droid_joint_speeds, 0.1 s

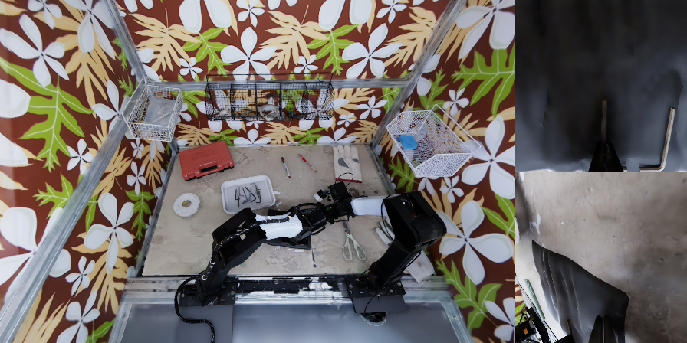R joints 14 100 41 -9 -40 32, 278 -120 17, 11 67 -73, -13 -72 -68, 0. L joints -65 115 75 -44 -9 -55, 189 -30 21, 19 -2 -98, -17 -98 -2, 3. Camera -118 114 892, 61 -1 -79, -5 -100 -2

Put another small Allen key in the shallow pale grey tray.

[-0.01, 0.00, -0.01, 0.01, 0.00, -0.01, 1.00, 0.09, -0.37, -0.03, -0.06, 0.01, 0.07, 1.00]
